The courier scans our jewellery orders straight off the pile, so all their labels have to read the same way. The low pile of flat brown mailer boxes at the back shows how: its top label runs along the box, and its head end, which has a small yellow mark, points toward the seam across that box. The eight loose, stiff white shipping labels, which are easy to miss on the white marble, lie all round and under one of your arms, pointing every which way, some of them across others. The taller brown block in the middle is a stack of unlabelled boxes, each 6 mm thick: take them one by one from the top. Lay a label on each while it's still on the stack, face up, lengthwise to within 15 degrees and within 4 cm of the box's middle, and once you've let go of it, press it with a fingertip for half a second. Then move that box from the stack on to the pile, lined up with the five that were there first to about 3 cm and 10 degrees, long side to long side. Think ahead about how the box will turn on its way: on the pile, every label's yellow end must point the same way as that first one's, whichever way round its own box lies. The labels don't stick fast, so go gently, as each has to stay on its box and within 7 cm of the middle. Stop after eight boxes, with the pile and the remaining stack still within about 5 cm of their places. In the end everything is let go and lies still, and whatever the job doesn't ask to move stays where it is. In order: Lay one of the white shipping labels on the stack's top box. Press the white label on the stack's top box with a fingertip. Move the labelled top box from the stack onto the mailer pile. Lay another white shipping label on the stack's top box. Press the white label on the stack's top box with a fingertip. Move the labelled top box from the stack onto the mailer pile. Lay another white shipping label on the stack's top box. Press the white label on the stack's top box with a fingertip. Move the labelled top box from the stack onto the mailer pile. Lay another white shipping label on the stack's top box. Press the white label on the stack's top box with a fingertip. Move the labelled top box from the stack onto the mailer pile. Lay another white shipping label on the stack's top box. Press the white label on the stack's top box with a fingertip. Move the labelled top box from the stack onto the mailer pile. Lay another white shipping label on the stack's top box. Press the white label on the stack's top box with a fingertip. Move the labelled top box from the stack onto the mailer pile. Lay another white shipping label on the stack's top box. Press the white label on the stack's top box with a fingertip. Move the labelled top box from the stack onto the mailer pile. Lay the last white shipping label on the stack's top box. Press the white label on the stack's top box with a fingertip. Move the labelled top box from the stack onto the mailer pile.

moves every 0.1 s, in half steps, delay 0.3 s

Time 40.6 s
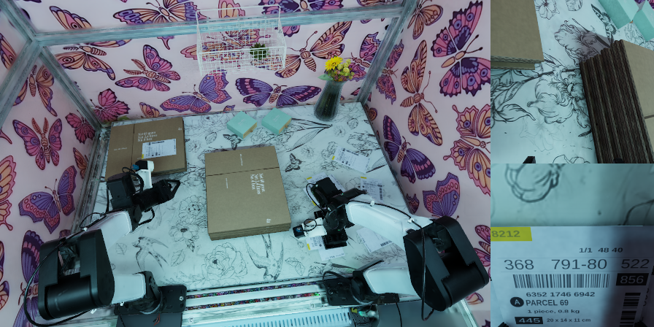C558 R559718313501600496484504599076 L438700352557551564571430492049

R495480510 L545488475477526442500
R495484510 L545488475477526442500
R497490503 L544486474476528441500
L539482478478526444500
